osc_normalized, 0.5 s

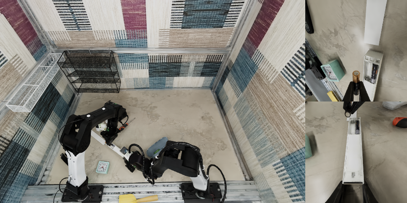R 181 99 13, 49 68 -54, 82 -58 1, 28. L 250 204 67, -40 29 -87, 71 -50 -49, 9. Camera -114 -61 890, 64 0 -77, -2 -100 -1

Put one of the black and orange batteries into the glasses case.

[0.000, 0.000, 0.000, 0.000, 0.000, 0.000, 0.77, 0.000, 0.000, -0.002, -0.005, -0.002, 0.003, 0.93]
